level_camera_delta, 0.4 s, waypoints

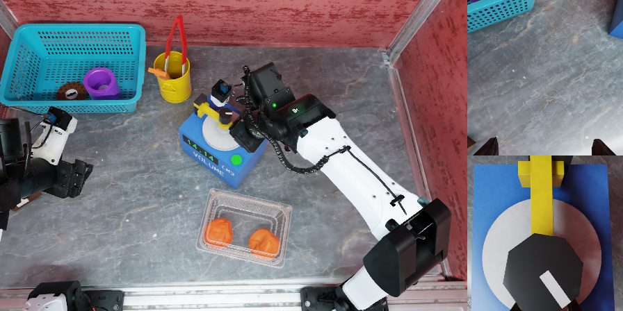R 49 674 353, -37 87 34, 60 -6 80, 24. L -283 638 248, 18 82 54, 95 1 -32, 62. Camera 851, 5 92 39, 100 -6 0

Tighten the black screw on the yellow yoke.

R499439497501500502499 L500500500500500500501
